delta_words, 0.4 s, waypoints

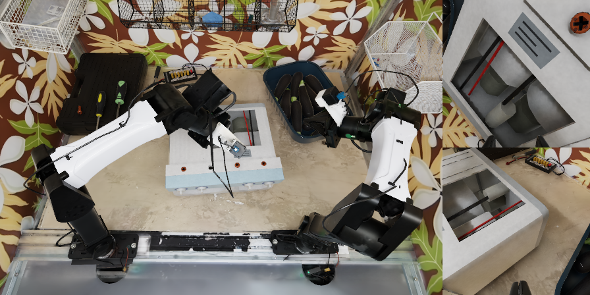R 250 585 399, -72 50 47, 55 1 83, 0. L 8 596 372, 40 87 29, -59 49 -64, 29. Camera 834, 1 88 48, 100 -1 0

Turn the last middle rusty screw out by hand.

R right 0 tipaway 0 L right 37 down 14 near 70 tipaway 2 cw 31 tipleft 15 open 1
